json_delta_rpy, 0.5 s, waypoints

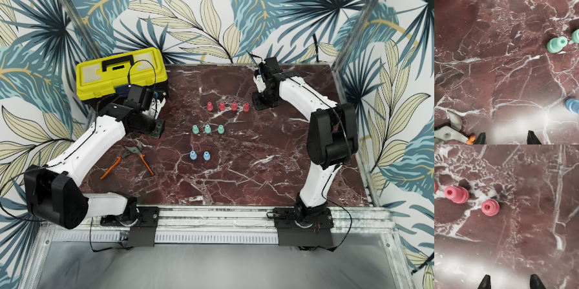R 417 -175 111, 35 12 -93, 28 -96 -1, 31. L 286 210 146, 40 -13 -91, -32 -95 -1, 31. Camera -159 -24 879, 46 2 -89, 1 -100 -2

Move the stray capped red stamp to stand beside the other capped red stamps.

{"right": {"position": {"x": -94.9, "y": -84.5, "z": 27.2}, "rotation": {"roll": -0.1, "pitch": -2.1, "yaw": -10.4}, "grip": 0.35}, "left": {"position": {"x": -0.3, "y": 0.1, "z": -0.1}, "rotation": {"roll": 0.0, "pitch": 0.1, "yaw": 0.0}, "grip": 0.35}}
